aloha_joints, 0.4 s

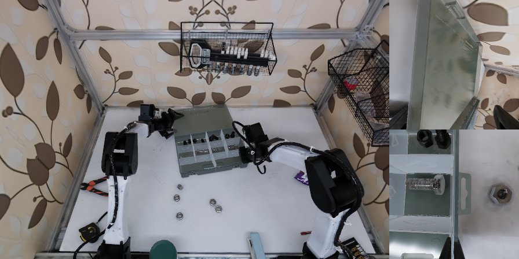R joints 22 110 68 -19 5 10, 418 -150 46, 48 10 -87, 19 -98 -1, 2. L joints -4 144 105 -4 44 -59, 597 153 48, 48 -74 -48, 29 -38 88, 89. Camera -132 54 889, 63 2 -77, 1 -100 -1
[-0.070, 2.516, 1.836, -0.072, 0.774, -1.038, 0.94, 0.386, 1.913, 1.179, -0.339, 0.092, 0.177, 0.03]

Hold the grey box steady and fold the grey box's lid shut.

[-0.072, 2.542, 1.914, -0.078, 0.762, -0.958, 0.95, 0.386, 1.913, 1.179, -0.339, 0.092, 0.174, 0.00]
